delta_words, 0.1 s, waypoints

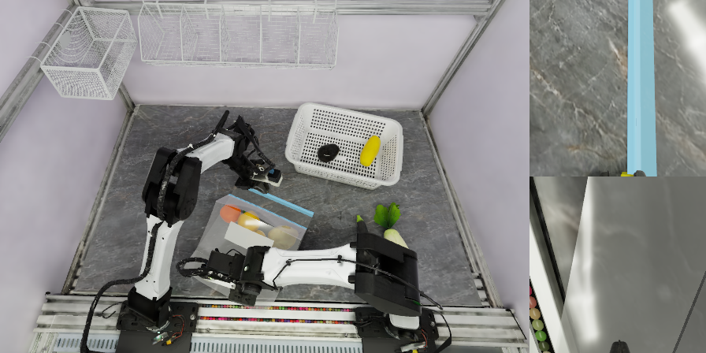R -62 826 164, -20 98 4, 21 0 98, 0. L -1 827 468, 56 81 -19, -42 8 -90, 14. Camera 845, 0 85 53, 100 0 0

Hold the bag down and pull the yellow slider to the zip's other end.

R right 10 down 9 near 1 tipnear 1 tipright 3 L left 40 away 13 tipleft 3 close 14
